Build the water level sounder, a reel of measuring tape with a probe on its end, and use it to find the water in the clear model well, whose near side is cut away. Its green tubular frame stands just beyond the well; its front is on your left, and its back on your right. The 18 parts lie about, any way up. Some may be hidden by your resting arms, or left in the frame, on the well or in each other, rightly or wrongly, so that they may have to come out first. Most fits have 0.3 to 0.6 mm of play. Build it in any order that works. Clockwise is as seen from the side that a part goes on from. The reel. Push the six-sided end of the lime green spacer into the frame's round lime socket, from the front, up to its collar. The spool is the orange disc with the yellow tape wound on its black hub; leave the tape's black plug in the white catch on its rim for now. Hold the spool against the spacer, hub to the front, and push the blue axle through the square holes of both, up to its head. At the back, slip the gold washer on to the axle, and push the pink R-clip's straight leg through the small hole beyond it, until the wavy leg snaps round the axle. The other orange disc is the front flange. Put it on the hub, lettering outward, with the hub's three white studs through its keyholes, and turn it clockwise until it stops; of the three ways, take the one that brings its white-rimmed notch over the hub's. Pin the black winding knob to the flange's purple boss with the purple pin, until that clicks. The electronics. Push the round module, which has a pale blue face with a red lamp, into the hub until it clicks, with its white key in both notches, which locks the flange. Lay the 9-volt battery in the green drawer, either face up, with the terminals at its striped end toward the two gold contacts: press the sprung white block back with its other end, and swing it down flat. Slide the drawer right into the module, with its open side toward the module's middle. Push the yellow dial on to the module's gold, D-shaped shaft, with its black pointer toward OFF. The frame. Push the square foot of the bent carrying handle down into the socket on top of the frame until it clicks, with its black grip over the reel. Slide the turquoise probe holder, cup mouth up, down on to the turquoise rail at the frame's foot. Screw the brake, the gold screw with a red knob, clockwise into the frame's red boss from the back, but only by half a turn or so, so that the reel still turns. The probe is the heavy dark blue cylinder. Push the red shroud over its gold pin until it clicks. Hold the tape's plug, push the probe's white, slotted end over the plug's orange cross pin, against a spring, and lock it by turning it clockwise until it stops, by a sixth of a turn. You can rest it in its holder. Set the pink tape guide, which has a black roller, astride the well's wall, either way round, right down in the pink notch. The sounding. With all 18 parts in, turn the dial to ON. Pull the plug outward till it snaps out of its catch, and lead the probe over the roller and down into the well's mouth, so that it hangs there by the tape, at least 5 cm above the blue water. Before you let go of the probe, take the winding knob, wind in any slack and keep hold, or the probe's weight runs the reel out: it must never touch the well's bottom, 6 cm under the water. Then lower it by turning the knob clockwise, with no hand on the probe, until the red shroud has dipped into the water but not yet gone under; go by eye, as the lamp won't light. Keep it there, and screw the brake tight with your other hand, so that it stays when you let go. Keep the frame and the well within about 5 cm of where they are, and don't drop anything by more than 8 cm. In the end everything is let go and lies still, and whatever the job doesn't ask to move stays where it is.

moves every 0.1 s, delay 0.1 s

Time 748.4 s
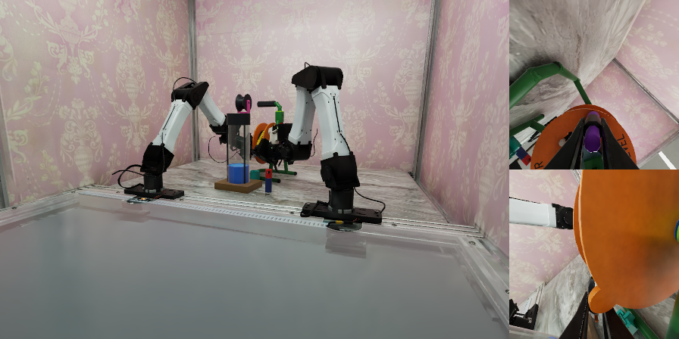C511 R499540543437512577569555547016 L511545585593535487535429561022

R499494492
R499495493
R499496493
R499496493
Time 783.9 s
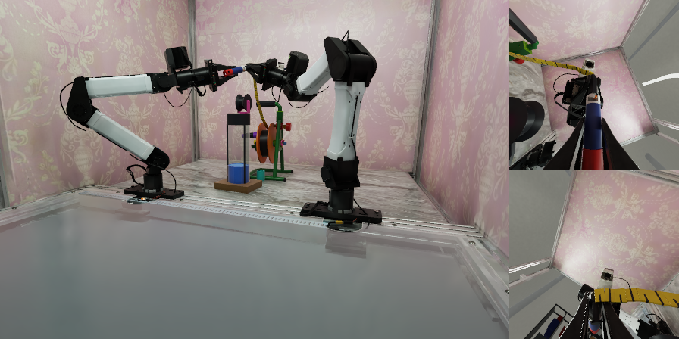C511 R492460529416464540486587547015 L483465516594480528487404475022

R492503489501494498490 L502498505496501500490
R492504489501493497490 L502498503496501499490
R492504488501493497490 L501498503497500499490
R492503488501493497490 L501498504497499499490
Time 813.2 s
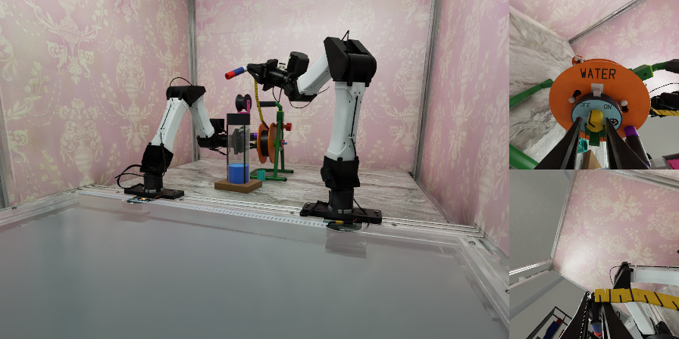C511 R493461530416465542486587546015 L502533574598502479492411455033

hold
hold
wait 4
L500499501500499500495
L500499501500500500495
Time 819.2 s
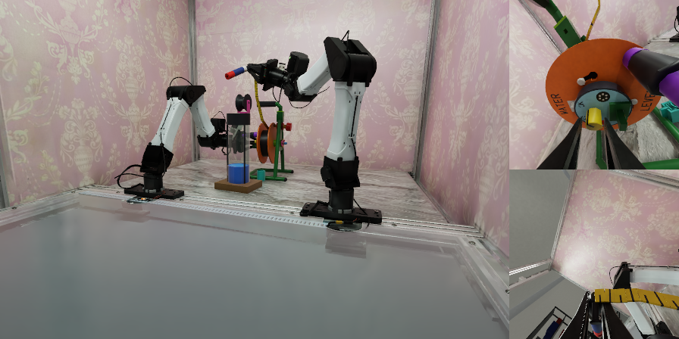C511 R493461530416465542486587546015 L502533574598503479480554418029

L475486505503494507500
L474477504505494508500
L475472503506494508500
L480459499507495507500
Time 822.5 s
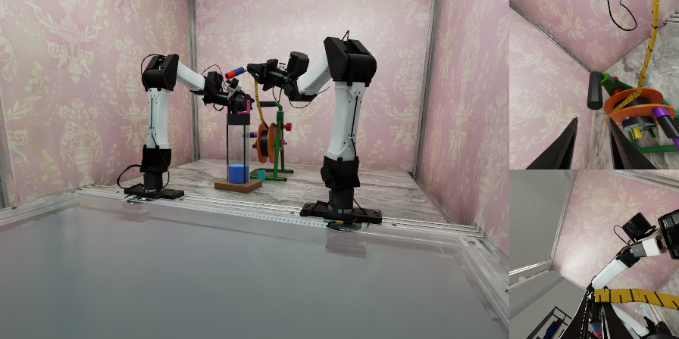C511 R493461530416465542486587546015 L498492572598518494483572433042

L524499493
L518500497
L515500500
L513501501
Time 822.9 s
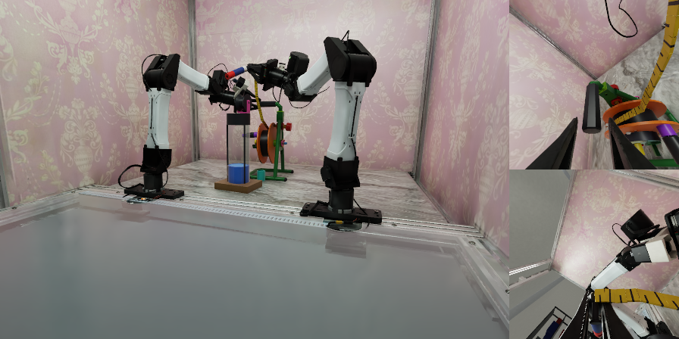C511 R493461530416465542486587546015 L505491568598518493482572433042

L513501501
L512502501
L510502502
L509502503
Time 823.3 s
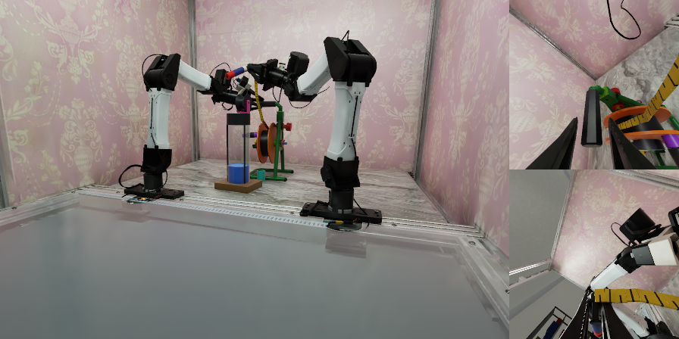C511 R493461530416465542486587546015 L508491567598518493482572433042

L510502502
L511502502
L510502503
L507502504501499499460
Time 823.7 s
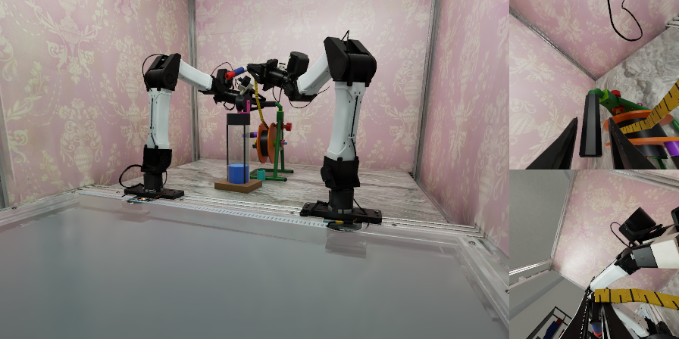C511 R493461530416465542486587546015 L510491566598518493482572433042

L505501506501499499460
L504502504500499499478
L503502504501500499478
L503502504501500499478
L503502504
L503502504
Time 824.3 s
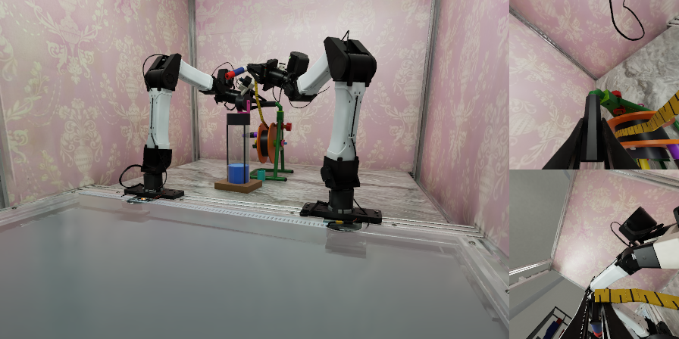C511 R493461530416465542486587546015 L511491566598518494483572433023

L503502504
L503502504
L503502503
L502502503
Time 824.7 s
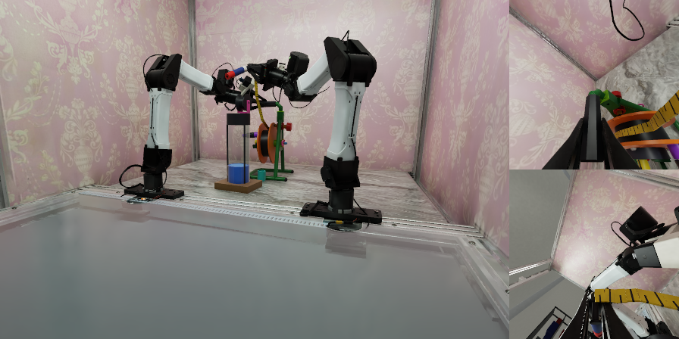C511 R493461530416465542486587546015 L511491566598518493483572433023

L502502503
L502502503
L502502503
L502502503
L502502503
L502502502
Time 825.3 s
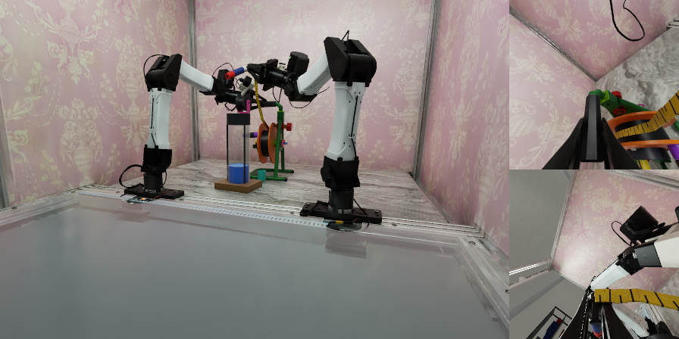C511 R493461530416465542486587546015 L511491566598517493483572433023

L501502502
L501502502
L501502502
L501501502
L501502502
L501502502
L501502502
L501502502
L501502502
L499502502500503500490
L498502502500507500490
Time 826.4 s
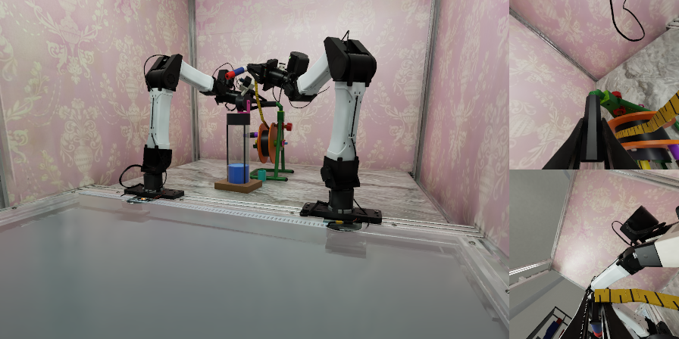C511 R493461530416465542486587546015 L511491566598517492483572433023

L497502502500510501490
L496502501500512501490
L495502500500512502490
L494503498499512502490
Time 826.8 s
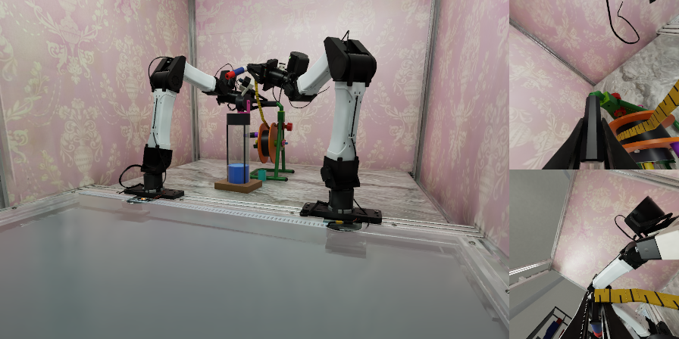C511 R493461530416465542486587546015 L512490567597516483477572435023

L493503496499513502490
L491503493499514501490
L491503491499511501490
L489503488499508501490
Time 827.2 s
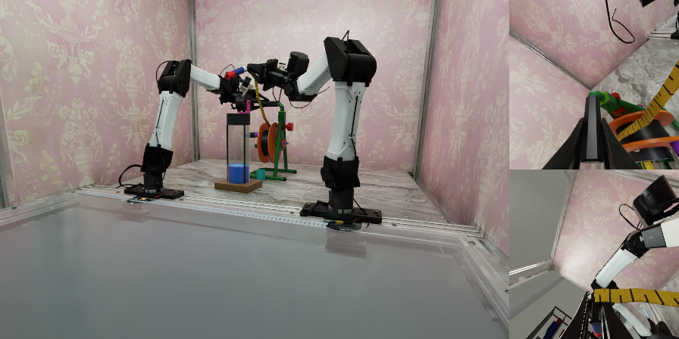C511 R493461530416465542486587546015 L513490570595517474470572438023

L489503487499506500490
L489503487499505500490
L489503488498505500490
L489503488498505500490
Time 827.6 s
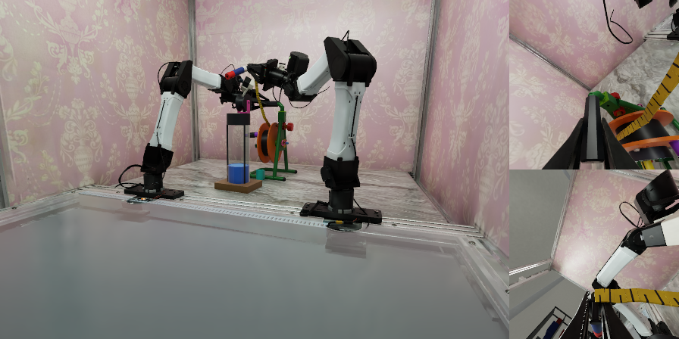C511 R493461530416465542486587546015 L513490570595517472469573439023

L490503489498504500490
L490503491498503501490
L491503494497502501490
L492503496497500502490
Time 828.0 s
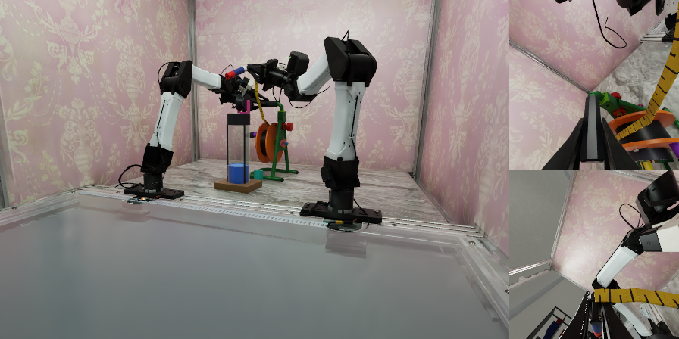C511 R493461530416465542486587546015 L513490567593515467467574442023

L493504499496498503490
L494504500496498503490
L494504500496498503490
L494504500496497504490
L494504500496497504490
L494504501496497504490
L494504501496497504490
L494504501496497504490
L494504501496497504490
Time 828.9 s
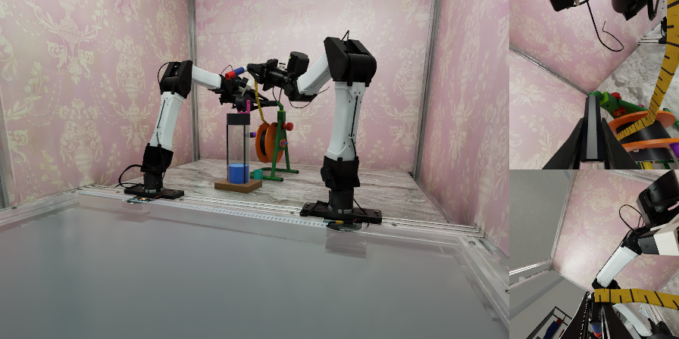C511 R493461530416465542486587546015 L512490566593515466467575442023

L494504501496497504490
L495503501497498503490
L497502501499499501490
L497503501499499501520
L497502502499499502520
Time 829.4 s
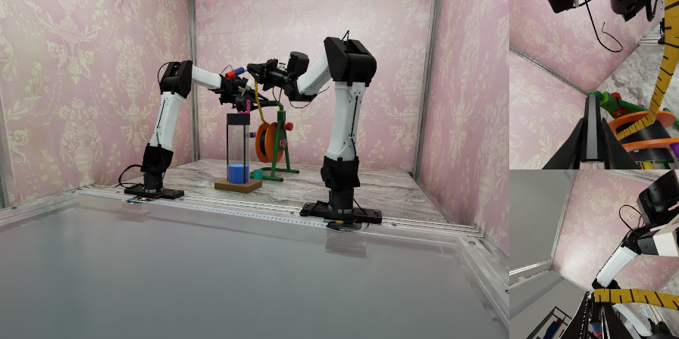C511 R493461530416465542486587546015 L512490566593515466467575443024

L497502502498499502518
L499500500496499502500
L501499500496499502500
L502498500495499502500
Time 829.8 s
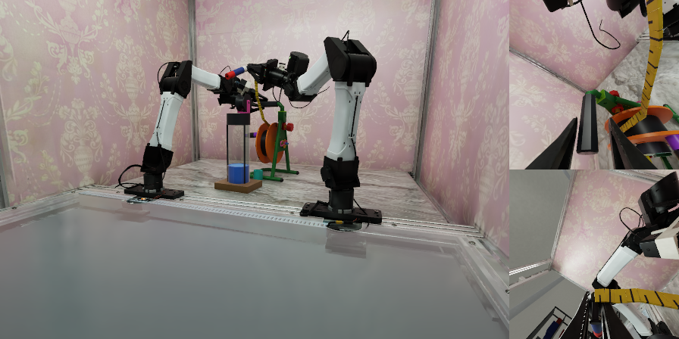C511 R493461530416465542486587546015 L511491567593515466467577445042

L502498500495499502500
L502498500496499502500
L501498500
hold
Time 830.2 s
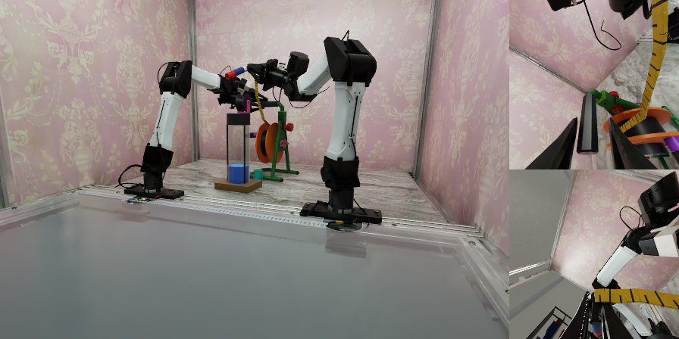C511 R493461530416465542486587546015 L511491567593515466467575443042

hold
L501502501
hold
hold
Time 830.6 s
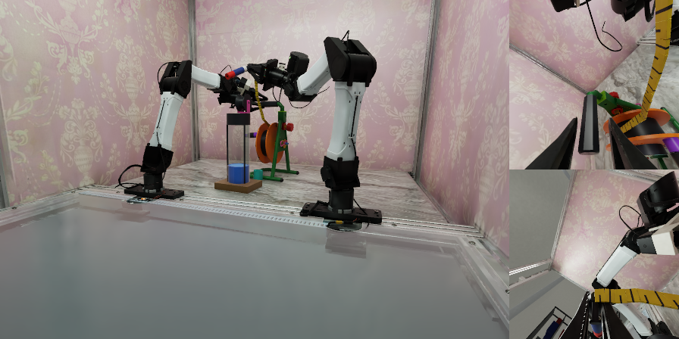C511 R493461530416465542486587546015 L511491567593515466467574441042

hold
L490501507501496500500
L481501513501493500500
L470507518502489500500
L462509520504487499500
L463505515506488499500
L466516512507489500500
